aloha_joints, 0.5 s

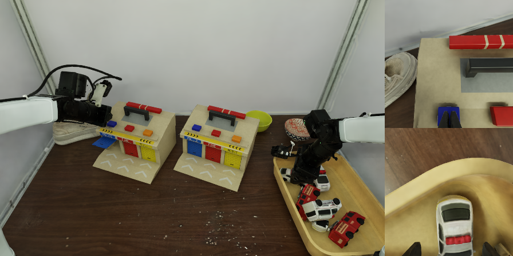R joints 7 101 62 -36 -9 -55, 357 -332 48, 24 17 -96, 88 -46 14, 58. L joints -9 105 79 -15 10 8, 507 289 173, 71 -28 -64, -37 -93 0, 0. Camera -177 16 669, 78 -1 -63, -1 -100 0
[-0.161, 1.831, 1.384, -0.259, 0.168, 0.146, 0.00, 0.125, 1.766, 1.088, -0.626, -0.151, -0.965, 0.66]

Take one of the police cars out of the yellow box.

[-0.161, 1.831, 1.384, -0.259, 0.168, 0.146, 0.00, 0.070, 1.698, 1.206, -0.838, -0.193, -0.664, 0.67]
